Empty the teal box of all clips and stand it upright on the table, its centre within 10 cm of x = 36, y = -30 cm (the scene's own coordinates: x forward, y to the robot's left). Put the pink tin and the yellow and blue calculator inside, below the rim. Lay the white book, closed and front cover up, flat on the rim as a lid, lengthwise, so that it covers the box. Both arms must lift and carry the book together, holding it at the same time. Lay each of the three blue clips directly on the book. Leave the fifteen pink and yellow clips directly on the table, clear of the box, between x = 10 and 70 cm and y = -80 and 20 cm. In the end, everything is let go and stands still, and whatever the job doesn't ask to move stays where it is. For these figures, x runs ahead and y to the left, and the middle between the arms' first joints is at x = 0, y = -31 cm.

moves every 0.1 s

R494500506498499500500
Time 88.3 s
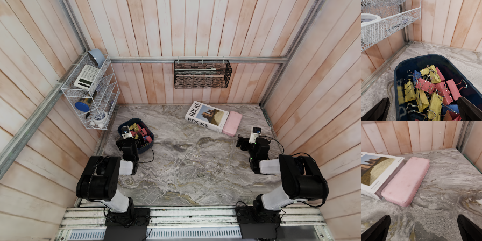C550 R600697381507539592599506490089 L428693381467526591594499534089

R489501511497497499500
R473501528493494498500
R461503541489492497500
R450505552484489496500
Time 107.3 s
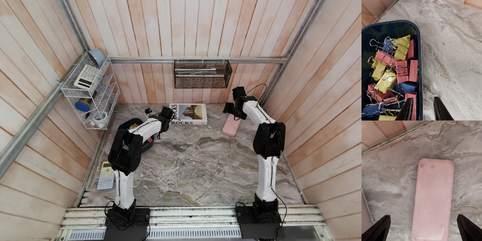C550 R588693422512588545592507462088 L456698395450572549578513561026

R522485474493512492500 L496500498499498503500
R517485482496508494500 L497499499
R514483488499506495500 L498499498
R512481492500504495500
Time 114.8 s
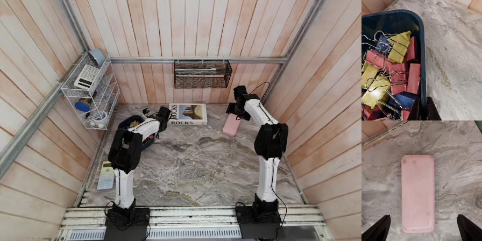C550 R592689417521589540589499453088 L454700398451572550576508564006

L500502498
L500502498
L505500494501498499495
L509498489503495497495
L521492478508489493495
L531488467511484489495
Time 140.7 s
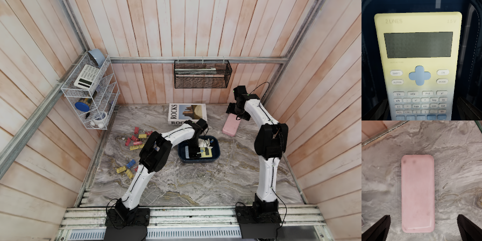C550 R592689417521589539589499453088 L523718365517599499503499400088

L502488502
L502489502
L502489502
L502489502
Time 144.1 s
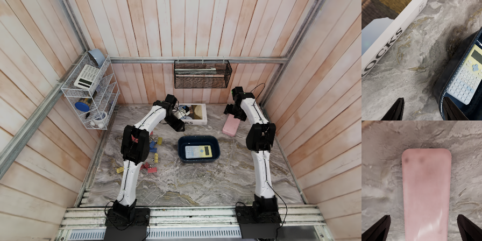C550 R591703423512595528589502454088 L502696396549586516562478425050

R500508498 L477499557494463471500
R500506498 L476501559494463471500
R500503499 L475504560494463471500
L475510560493463471500
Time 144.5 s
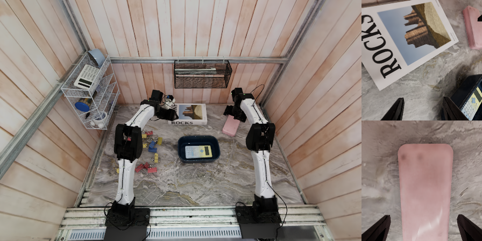C550 R591705422512596525589501454088 L492691414559572536578459454050

R500498501 L473522560491464471500
R500498501 L472530560490464471500
R500498501 L473534555491468474500
R500498501 L475532552494472477500
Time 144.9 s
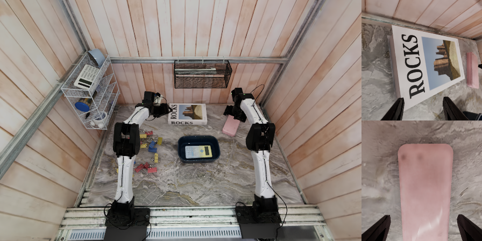C550 R591705422512596525589501454088 L483696430559562552577437487050

R500498501 L483523541497480482500
R500498501 L488515534500485487500
R500498501 L494508523502491492500
R500498501 L497507517502495495500
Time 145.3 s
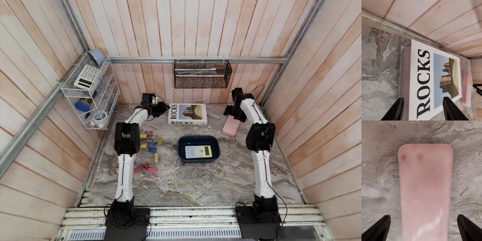C550 R591705422512596525589501454088 L480699437558557558570429500050

R500498501 L497510513502497497500
R500498501 L497513510501498498500
L497517508
L497518508
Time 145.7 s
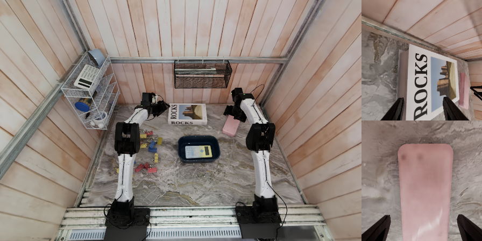C550 R591705422512596525589501454088 L480697438558555560569428500050

R500498501 L497516506
R500498501 L497510504
L498500503
R500498501 L500495502
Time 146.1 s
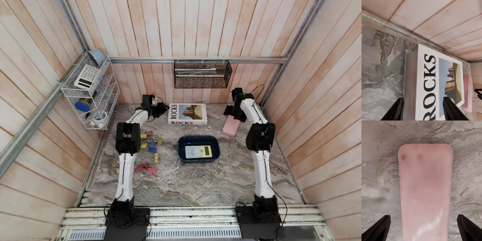C550 R591705423512596526589502454088 L479702440558555560568427501050

L501495501
L501497500
L501498499
L501498499
L501499499
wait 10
R501504499499500500500
R502508497498499500500
R502514496497499500500
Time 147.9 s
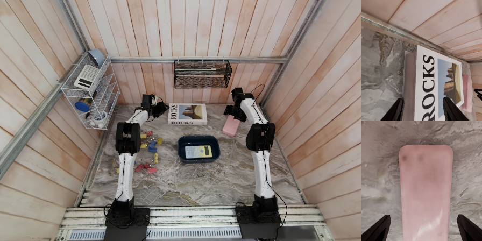C550 R591705423512596526589502454088 L479702440558555560568427501050

R503521493496499499500
R503524494496500500500
R503523496
R503518501
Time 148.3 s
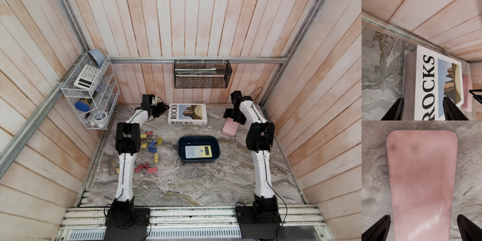C550 R591711420512597521589499454088 L479702440558555560568427501050

R502520501
R501518501
R502521499
R502516499
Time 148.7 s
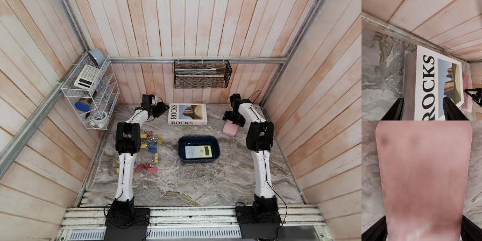C550 R591716420511597521589500454088 L479702440558555560568427501050

R502511501
R502508500
R502506500
R502505499
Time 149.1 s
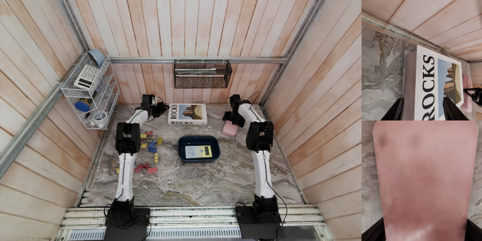C550 R591718421511597522589500454088 L479702440558555560568427501050

R502505498
R502505499
R502505498
R502503498499500499460
R502502498499500499460
